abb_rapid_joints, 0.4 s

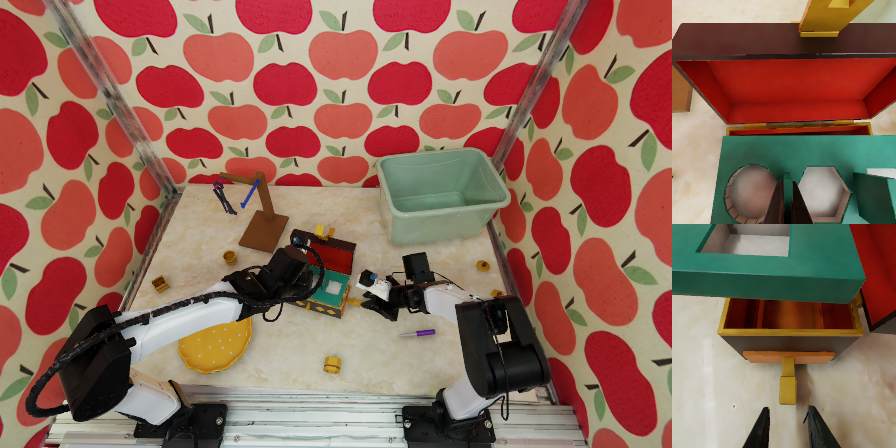R joints 10 93 38 -9 -45 -54, 283 -132 53, 19 74 -65, 97 -26 -2, 28. L joints -47 89 59 -19 -17 -23, 318 37 141, 64 -25 -73, -32 -95 5, 5. Camera -87 -64 885, 61 2 -79, 1 -100 -1
T_ROB_R: MoveAbsJ [10.4,92.8,38.2,-9.4,-44.5,-53.7], vmax, fine, tool0;
T_ROB_R: g_MoveTo 28.1;
T_ROB_L: MoveAbsJ [-46.7,89.4,58.9,-18.8,-17.3,-22.5], vmax, fine, tool0;
T_ROB_L: g_MoveTo 4.9;

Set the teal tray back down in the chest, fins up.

T_ROB_R: g_MoveTo 28.2;
T_ROB_L: MoveAbsJ [-47.0,91.5,56.2,-11.5,-21.7,-23.3], vmax, fine, tool0;
T_ROB_L: g_MoveTo 0.0;
